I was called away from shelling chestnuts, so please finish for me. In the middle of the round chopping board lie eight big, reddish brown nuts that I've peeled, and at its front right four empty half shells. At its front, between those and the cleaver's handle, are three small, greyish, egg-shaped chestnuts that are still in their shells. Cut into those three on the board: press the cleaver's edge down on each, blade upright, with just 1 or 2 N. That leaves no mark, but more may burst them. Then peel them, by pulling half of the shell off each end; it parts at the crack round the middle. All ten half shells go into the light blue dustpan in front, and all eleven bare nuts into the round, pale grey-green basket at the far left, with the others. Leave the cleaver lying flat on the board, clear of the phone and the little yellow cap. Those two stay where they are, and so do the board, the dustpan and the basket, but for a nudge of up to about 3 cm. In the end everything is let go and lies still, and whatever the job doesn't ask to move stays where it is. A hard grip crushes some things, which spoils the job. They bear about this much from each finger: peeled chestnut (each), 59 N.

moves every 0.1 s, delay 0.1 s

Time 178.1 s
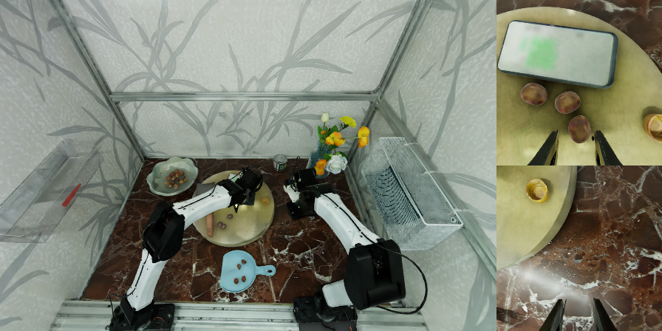C549 R543695358488595529593500538031 L493705385506584554599502486035

L503513503
L504510504
L505509505
L505511505
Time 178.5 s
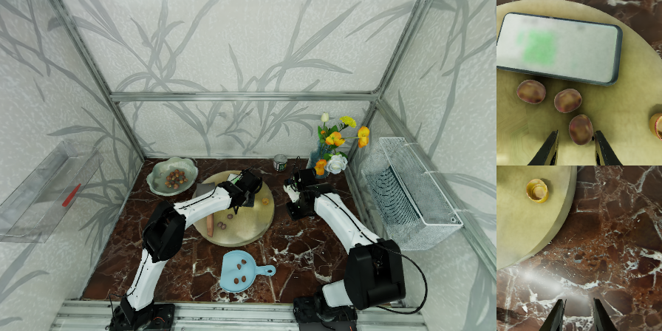C549 R543695358488595529593500538031 L493707385506584554599502486035

L503515504
L503517503
L503516503
L503513503
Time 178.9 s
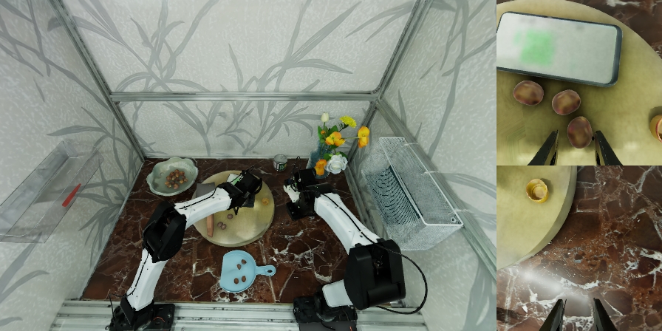C549 R543695358488595529593500538031 L493708385507583555599501486035

L503512503
L503512503
L502512503
L502512503
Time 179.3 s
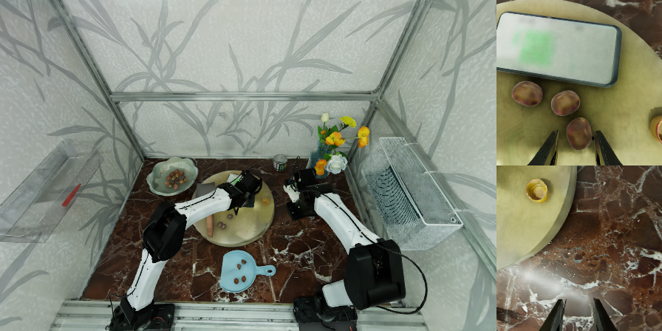C549 R543695358488595529593500538031 L493708385507583555599501486035

L502511502500500500495
L501508501500500500495
L500503501500500500492
L501500501500500500492
